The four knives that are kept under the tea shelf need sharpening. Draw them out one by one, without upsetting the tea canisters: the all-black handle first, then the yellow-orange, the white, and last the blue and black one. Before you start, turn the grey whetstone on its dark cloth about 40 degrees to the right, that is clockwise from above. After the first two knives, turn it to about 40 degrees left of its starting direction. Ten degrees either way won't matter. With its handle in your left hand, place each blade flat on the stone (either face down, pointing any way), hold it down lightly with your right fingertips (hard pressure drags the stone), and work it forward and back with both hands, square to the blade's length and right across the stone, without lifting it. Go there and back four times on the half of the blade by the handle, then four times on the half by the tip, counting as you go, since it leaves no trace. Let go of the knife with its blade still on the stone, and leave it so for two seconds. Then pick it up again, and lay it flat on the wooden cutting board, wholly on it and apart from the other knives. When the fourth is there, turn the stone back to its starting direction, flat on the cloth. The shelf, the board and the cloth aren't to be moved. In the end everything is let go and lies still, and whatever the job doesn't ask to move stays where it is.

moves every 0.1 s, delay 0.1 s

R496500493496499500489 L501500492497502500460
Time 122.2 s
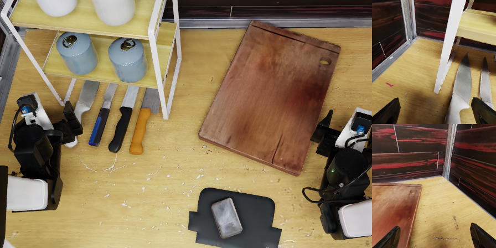C564 R592690344537515592593502462086 L418692354477527593596493526087

R493500487493497500489 L502500483495505501460
R488498476488495500494 L508499471491508501476
R482500469483493501500 L512496465489511502495
R477507465478492501500 L523499466487513502500
R476518462473493500500 L532507468483515502500
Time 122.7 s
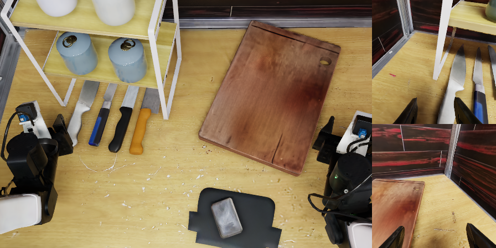C564 R588685337532521592595500467076 L421691345483534593598496520044

R483527469474495499500 L528515475484512502500
R485526470473496498500 L534520480482512502500
R485520468474497499500 L538521483481512502500
R486511473480498499500 L533515487484510502500
R485507472481498499500 L531507495487509502500
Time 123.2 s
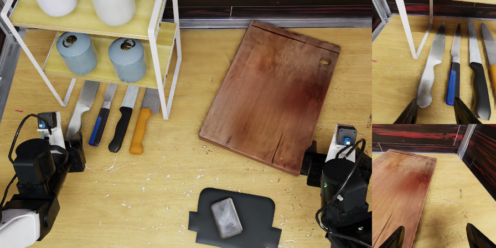C564 R576689324519547586598494481076 L436695334500553585600500501044

R485510469479498499500 L532503501488509503500
R487507473483499499500 L528501503491507502500
R484504472482499499500 L529506504489508502500
R481506469480498499500 L530511505487508503500
R487503477485499499500 L523508505490506502500
